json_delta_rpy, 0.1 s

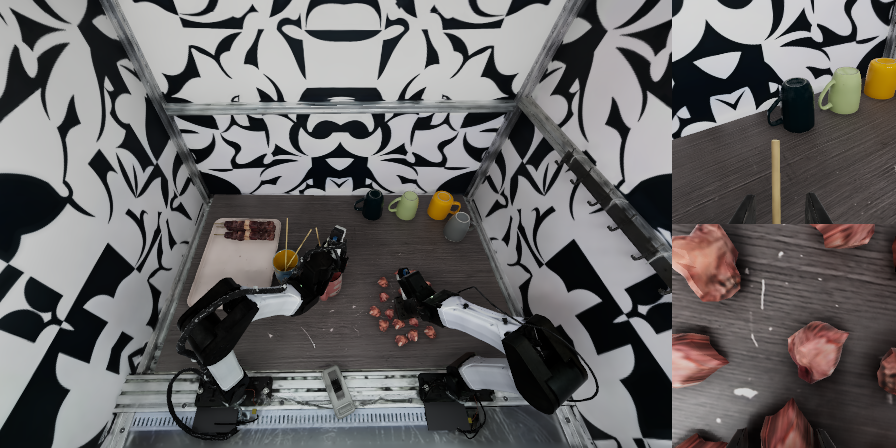R 235 -198 16, 40 8 -91, 21 -98 1, 39. L 383 9 178, 91 -39 -17, -41 -91 -11, 31. Camera -128 41 909, 62 -2 -78, -2 -100 1

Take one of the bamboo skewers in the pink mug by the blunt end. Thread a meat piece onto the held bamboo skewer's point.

{"right": {"position": {"x": 0.1, "y": -0.4, "z": -0.1}, "rotation": {"roll": -0.1, "pitch": 0.0, "yaw": -0.1}, "grip": 0.40}, "left": {"grip": 0.32}}
